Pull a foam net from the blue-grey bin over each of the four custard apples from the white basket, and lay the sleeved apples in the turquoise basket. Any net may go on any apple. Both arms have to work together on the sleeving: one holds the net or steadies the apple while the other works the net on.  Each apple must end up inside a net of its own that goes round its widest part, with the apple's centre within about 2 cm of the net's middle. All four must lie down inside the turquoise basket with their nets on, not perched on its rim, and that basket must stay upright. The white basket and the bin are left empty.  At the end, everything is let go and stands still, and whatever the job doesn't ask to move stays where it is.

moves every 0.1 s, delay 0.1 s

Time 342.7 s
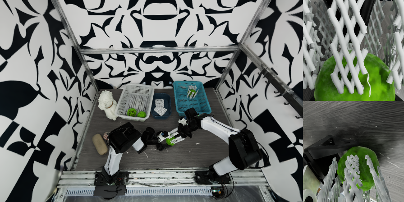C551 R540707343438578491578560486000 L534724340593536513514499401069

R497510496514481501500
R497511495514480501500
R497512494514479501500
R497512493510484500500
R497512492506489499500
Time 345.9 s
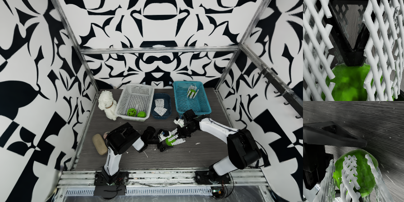C551 R539710341439579490578561515000 L536719340593535511512499401091

L504491504
L502495504499497501500
L502494505500497501500
L502493505
L502492504
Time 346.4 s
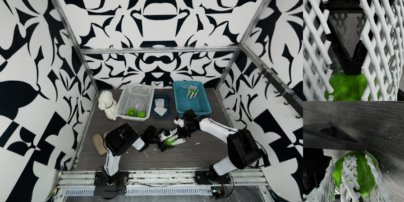C551 R539710341439579490578561515000 L537718341592536512513499401091

L502494503
L501498502
hold
hold
hold
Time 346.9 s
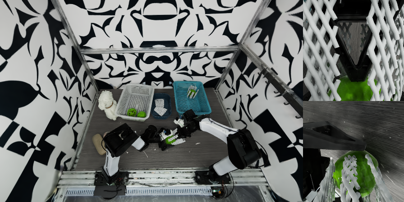C551 R539710341439579490578561515000 L537717341592536513515499401091

hold
L500500500500500500495
L500500500500500500495
L500500500500500500494
L500500500500500499494
L500500500500500499494
L500499500500500499494
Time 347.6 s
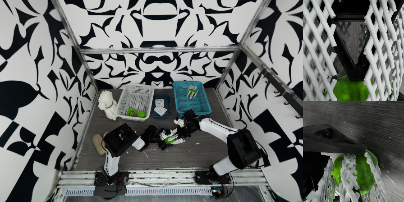C551 R539710341439579490578561515000 L537717341592536513515499401080

L500499500500500500494
L500499500500500500494
L500500500500500500494
L500499501500500499494
L500499501500500500507
